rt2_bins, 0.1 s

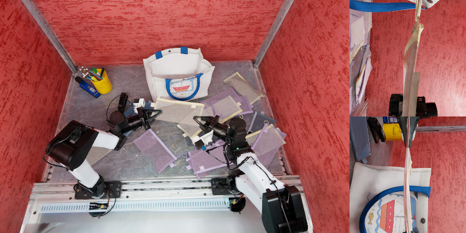R 257 -141 203, 59 80 -12, 9 9 99, 2. L 303 22 184, 38 -92 2, 10 7 99, 2. Camera -115 -40 934, 47 -1 -88, -3 -100 -1

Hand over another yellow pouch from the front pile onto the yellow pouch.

0 128 128 128 127 128 128 255 128 128 128 128 128 128 255
